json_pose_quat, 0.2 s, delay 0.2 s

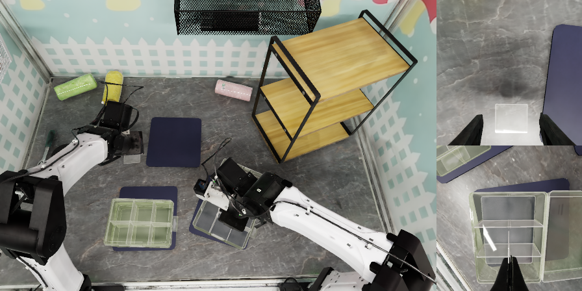R 202 -65 108, 11 23 -97, 90 -43 0, 1. L 430 237 55, 43 5 -90, 11 -99 0, 64. Camera -5 -3 863, 47 -5 -88, -2 -100 4
{"right": {"position": [0.202, -0.065, 0.108], "rotation": [0.067, -0.838, -0.531, -0.108], "gripper": 0.001}, "left": {"position": [0.430, 0.237, 0.055], "rotation": [0.012, -0.974, -0.052, -0.222], "gripper": 0.064}}

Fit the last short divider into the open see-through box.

{"right": {"position": [0.201, -0.065, 0.108], "gripper": 0.000}, "left": {"position": [0.426, 0.239, 0.051], "rotation": [0.013, -0.976, -0.053, -0.213]}}
